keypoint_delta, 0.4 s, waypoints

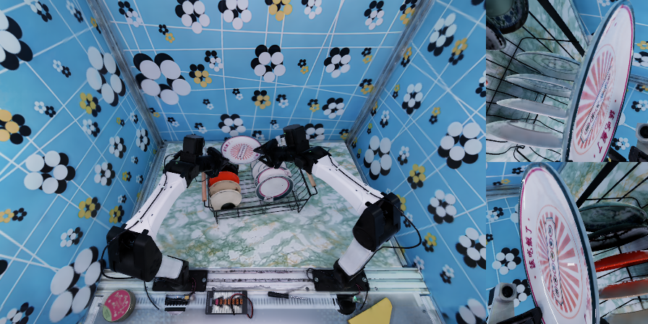R 56 603 537, -74 50 45, 42 87 -27, 37. L -75 614 513, 60 55 58, 36 -83 42, 4. Camera 882, -1 77 64, 100 1 0

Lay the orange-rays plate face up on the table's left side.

R519489490500498502504506498 L496494498498499502502493506
